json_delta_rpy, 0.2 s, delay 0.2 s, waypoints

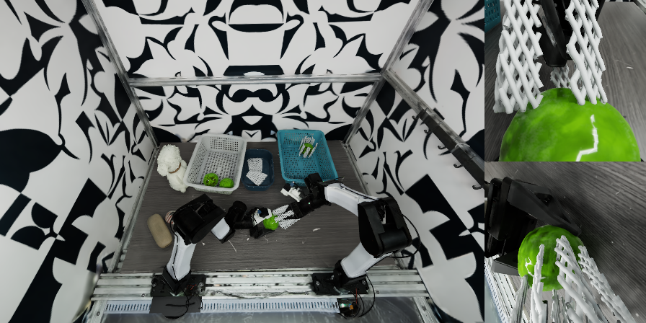R 245 -126 73, -12 71 -69, 49 -56 -66, 32. L 234 -58 26, 12 -93 -34, -99 -13 0, 68. Camera -127 63 907, 63 0 -78, -1 -100 0

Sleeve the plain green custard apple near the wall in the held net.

{"right": {"position": {"x": 6.3, "y": 1.3, "z": 4.0}, "rotation": {"roll": -1.4, "pitch": -3.2, "yaw": 1.0}, "grip": 0.36}, "left": {"position": {"x": 1.0, "y": 0.6, "z": 0.2}, "rotation": {"roll": 0.0, "pitch": 0.0, "yaw": 0.1}, "grip": 0.64}}
